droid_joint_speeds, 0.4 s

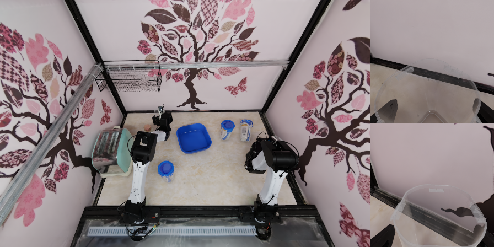R joints -3 116 28 82 58 5, 354 -470 103, 47 -88 -6, -88 -47 2, 91. L joints -13 137 87 34 -31 -7, 627 245 100, 92 32 -23, 32 -95 -3, 91. Camera -124 50 910, 63 2 -77, 0 -100 -2

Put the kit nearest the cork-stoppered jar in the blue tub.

[0.04, -0.03, -0.02, -0.02, 0.09, 0.02, 0.00, -0.01, -0.04, -0.05, 0.02, -0.01, -0.01, 0.00]
